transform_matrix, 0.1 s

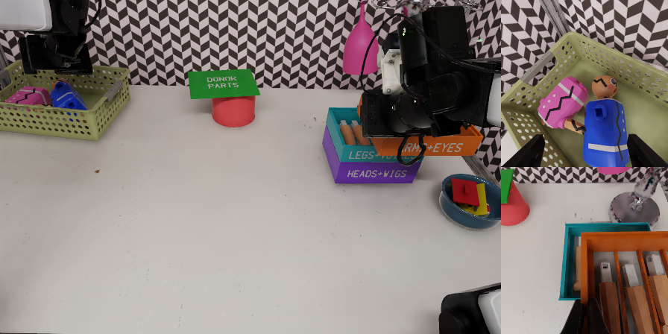R 334 -260 163, 76 1 -65, 1 -100 0, 6. L 573 361 135, 57 55 -61, 52 -82 -25, 73. Camera -157 -24 480, 76 -5 -65, -4 -100 3
right matrix: 0.651 0.010 0.759 0.334 0.006 -1.000 0.008 -0.260 0.759 0.000 -0.651 0.163; gripper: 0.006
left matrix: 0.636 0.522 0.569 0.573 0.175 -0.815 0.552 0.361 0.752 -0.251 -0.609 0.135; gripper: 0.073

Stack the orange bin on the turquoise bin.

right matrix: 0.648 0.002 0.762 0.346 -0.005 -1.000 0.007 -0.250 0.762 -0.008 -0.648 0.154; gripper: 0.000
left matrix: 0.635 0.522 0.569 0.573 0.175 -0.815 0.552 0.361 0.752 -0.251 -0.609 0.135
